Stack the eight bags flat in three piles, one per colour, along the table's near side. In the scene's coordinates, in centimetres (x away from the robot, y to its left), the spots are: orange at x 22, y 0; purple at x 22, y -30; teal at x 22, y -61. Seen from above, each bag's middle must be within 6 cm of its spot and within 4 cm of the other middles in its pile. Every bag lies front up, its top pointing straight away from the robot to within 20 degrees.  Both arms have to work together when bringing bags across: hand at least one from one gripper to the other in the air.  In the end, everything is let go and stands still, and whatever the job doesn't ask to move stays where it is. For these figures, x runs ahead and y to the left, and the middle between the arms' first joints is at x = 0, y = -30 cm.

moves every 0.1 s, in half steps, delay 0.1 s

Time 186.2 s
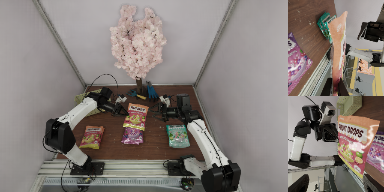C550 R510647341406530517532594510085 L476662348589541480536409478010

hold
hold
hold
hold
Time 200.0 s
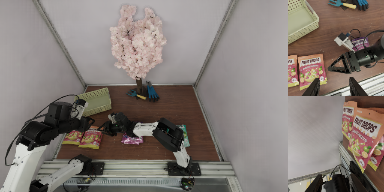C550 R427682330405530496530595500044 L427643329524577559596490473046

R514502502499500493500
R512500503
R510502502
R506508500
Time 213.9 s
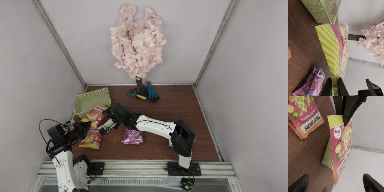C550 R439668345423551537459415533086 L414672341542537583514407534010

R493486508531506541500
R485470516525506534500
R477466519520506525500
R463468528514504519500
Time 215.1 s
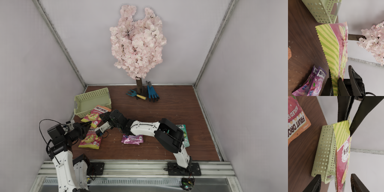C550 R427674350416532543475406522041 L414672341542537583514407534010

R497488512506504502500
R498490510506504502500
R498490510504504501500
R498490510503504503466
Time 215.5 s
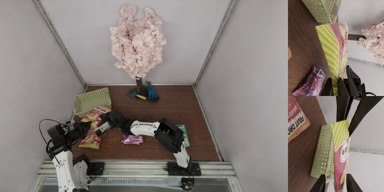C550 R427674350416532543475406521034 L414672341542537583514407534010

R499492508503502503466
R500498504502502501486
R500496504502502501489 L500500500500500500493
R500496504502502501489 L500500500500500500493
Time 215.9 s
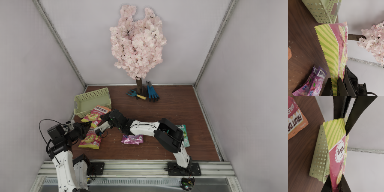C550 R427673351416531544476405521012 L414672341542537583514407534008

R500496504502502501489 L500500500500500500493
R500496504
R500496504
R501498503
R501498503
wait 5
L501500498498500499528
L501500498498500499528
L501500498498500499521
R498492495
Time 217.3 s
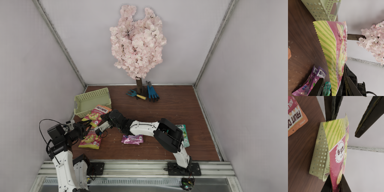C550 R427674352417531547475405520012 L414672341542537583514407534034

R497490492499494504490
R497490492499494504490
R497490492 L495494491499500502512
R497490492 L488490482499500502512
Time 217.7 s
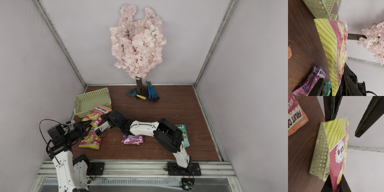C550 R427674352417531547475405520012 L415673340543537582514407535037

R498490495 L478478459502500501507
R499492497 L471472439
R499492497 L483480441499506502500
R501492498 L505490450499514504500
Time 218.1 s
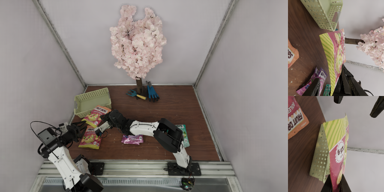C550 R427674351416531545475405520012 L406669336535539585514408536046

R491506484502488501490 L529486454487520523500
R485522468504474500490 L529472454474520539500
R467542442503454488490 L517452464464512552500
R455566424500440474490 L507448471459504555500
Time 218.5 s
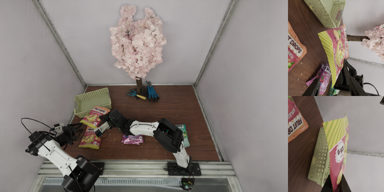C550 R425673348413530539476405518012 L406664330536548580529413540046

R451582403501432470490 L496446483458496550500
R457586388503428471490 L477444493460486546500
R475594402501444477490 L462450504465478544500
R486596421500458483490 L454456514471474545500
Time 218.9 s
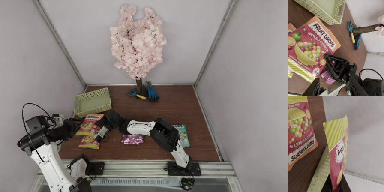C550 R418679338408536514464407507012 L411651328526567569558432544046

R495576453499474487490 L455470516479468541500
R502558475500486489490 L455476516487466538500
R504542484499492491490 L455482514494464530500
R504538489499494493490 L457482515500466526500
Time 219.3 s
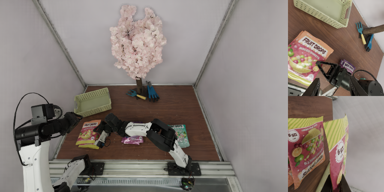C550 R417685331408539502461408502012 L411644330512577563569448550046

R504538489499496493490 L461488512501470518500
R504538489499496493490 L468492511504476512500
R506538491497496492490 L472494510503480508500
R503530493499498493490 L477494510504486506500
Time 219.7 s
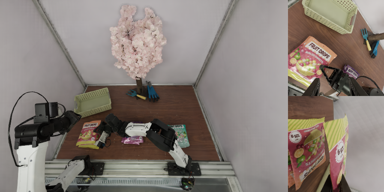C550 R417687331408540501460408501012 L408643331502578563568453556046

R502516494 L481494510502488505500
R501506496 L484494509502490505500
L486496507503492503500
L491496505503494503500
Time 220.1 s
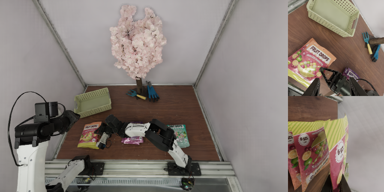C550 R417690330409541500459409501012 L407643331498578563567454559046

L497498503
hold
hold
hold
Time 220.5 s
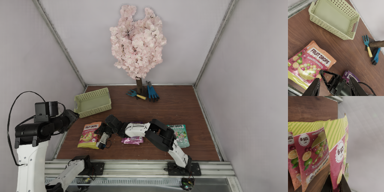C550 R417690330409542500458409501012 L405643332495577564566454560046

hold
hold
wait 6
R493512497500504511490
R483526493501510520490
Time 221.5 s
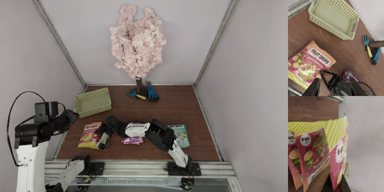C550 R417691330409542500458409501012 L406642332495576564566454560046

R483532495499510519490
R483530500498508516490
R486514507498506514490
R490500513501504513490
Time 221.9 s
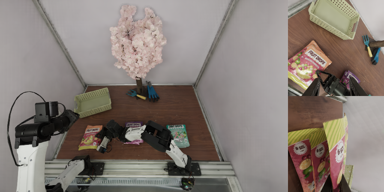C550 R417699327408540502460408503012 L406643332495577564566454560046

R490496513502504512507
R494504510501502509500
R496510509500502506500
R496512509498502506500
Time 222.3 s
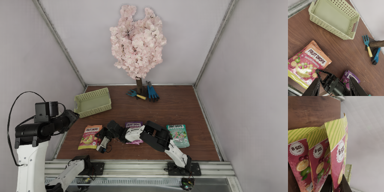C550 R416699328407536503464407502013 L406643332495577564566454560046

R497508507498502506514
R496502509498502506500
R499504508499502504495
R501510507497502501487
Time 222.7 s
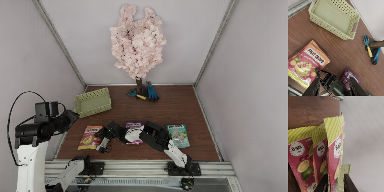C550 R415699328406534504466406501023 L406643332495577564566454560046

R501512507496502500492
R502514505
R501514503
R502510501
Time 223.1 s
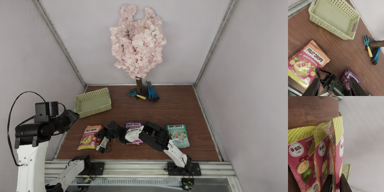C550 R415699328406533504467406502014 L406643332495577564566454560046

R502506501499500497505
R502506501499500497505
R503506499
R502506501
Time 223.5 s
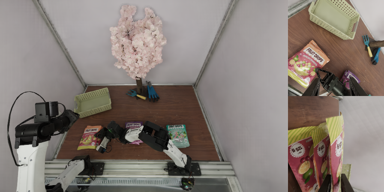C550 R415699328406533504467406503018 L406643332495577564566454560046

R502506501
R503504499
R502504501
R502504501
R503504499
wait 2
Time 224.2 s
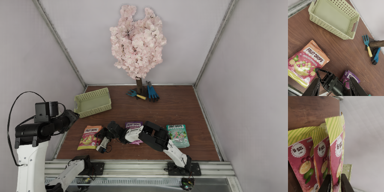C550 R415700328406534504466406503018 L406643332495577564566454560046

hold
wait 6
R500496500
R504494500
R508494501
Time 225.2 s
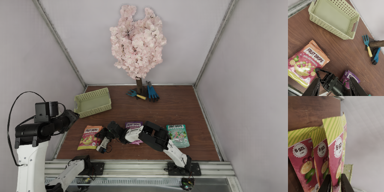C550 R415701328406535504466406503018 L406643332495577564566454560046

R519492501502500501506
R523486501503500503506
R530478499
R530464499505500509500
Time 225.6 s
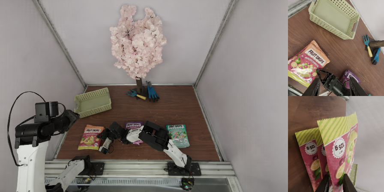C550 R419705328407538503463407505023 L406643332495577564566454560046

R530452501505500509500
R529444503506500511500
R525428503508500512500
R521416502509498515500
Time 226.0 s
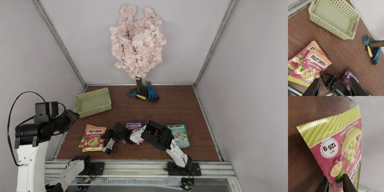C550 R426706327408540503460408507023 L406643332495577564566454560046

R514390502509498515507
R514372502508498512507
R517350500507498509518
R520336499507498509515
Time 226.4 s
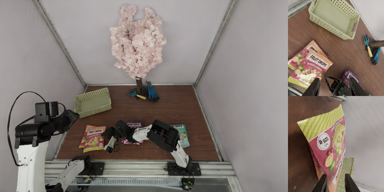C550 R429695328407537504463407506033 L406643332495577564566454560046

R524336499506498507533
R530340499505498504526
R538366498503498499533
R543388496503498499521
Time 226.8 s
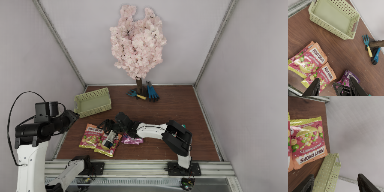C550 R432672328406533505467406504074 L406643332495577564566454560046

R537422493501498496513
R529444492
R516460493
R509464495506498502500
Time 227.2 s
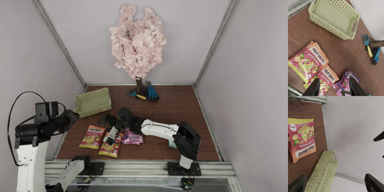C550 R437663328407536504465407506092 L406643332495577564566454560046

R503460497507498505500
R503454499508498507500
R503452499507498509500
R501450498509498510500
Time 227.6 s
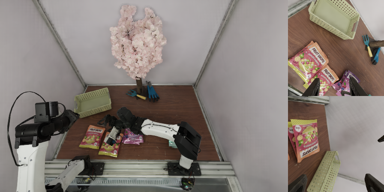C550 R438664328408538503462408506092 L406643332495577564566454560046

R501454498507498509500
R500466500506498507500
R500486500
hold
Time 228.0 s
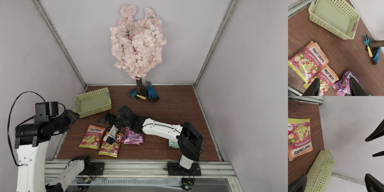C550 R438657328406533504467406503092 L406643332495577564566454560046

R500508500
R500508500
R500508500
R500508500
R500508500
R500508500
R500508500
R500508500
R500508500
R500506500
R499508502
R500506500
R500506500
R500506500
R500506500
R500506500
hold
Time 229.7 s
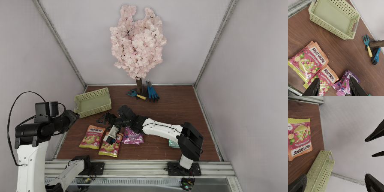C550 R438657328406534503466406502092 L406643332495577564566454560046

hold
hold
hold
R507480505496504499500 L508494497494508500485
R515460506494506498500 L517488494488514502484
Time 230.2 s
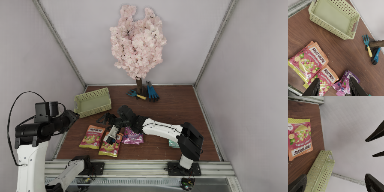C550 R438658328406534503466406503092 L406643332495577564566454560043

R550446514485518494500 L540522486476532506491
R584426523477530493500 L558558478466546510500
R624428524469544492500 L566606460455558516500
R647442525461552491500 L564630448449564520500
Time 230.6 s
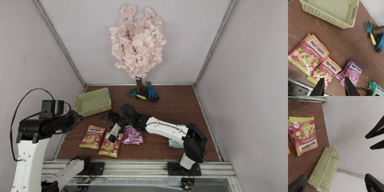C550 R446654330408539508462408512092 L414647330506584555577461551031

R660478519451558487500 L562638447450568527500
R664510516447562483500 L564632448454572529500
R663526512441566485500 L574626456458576529500
R665524508442570488500 L578622467460578529500
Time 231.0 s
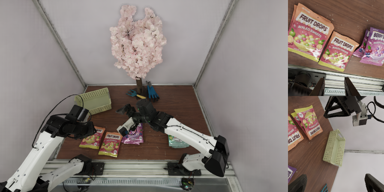C550 R470646334414545526467414539092 L426670320511596524596483524031

R668516505444574495500 L570612476469568524500
R669512503445578497500 L559604481477556519500
R668512501448584501500 L538586487487536510500
R666514500450586501500 L522568494494522504500
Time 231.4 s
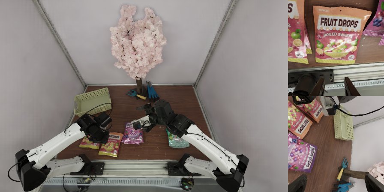C550 R495646336427553543487427567092 L437689314502600500599498490031

R654514497458584503500 L513540501499512502500
R643508497464580503500 L507522503500506500500
R617500493475566503500 L503506503
R595494493483556504500 L498504499
